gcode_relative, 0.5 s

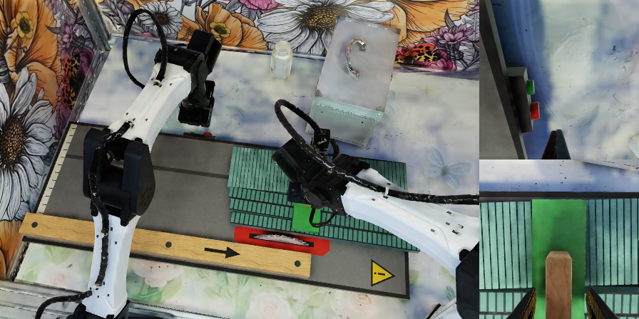R 298 -90 101, 41 -6 -91, -11 -99 1, 47. L 482 157 82, 18 -3 -98, 98 -12 18, 0. Camera -37 37 896, 45 3 -89, 3 -100 -2

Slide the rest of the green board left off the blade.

T1 G91 G1 X-0.6 Y-0.5 Z-4.9 A-0.4 B0.4 C-0.1 S40.0
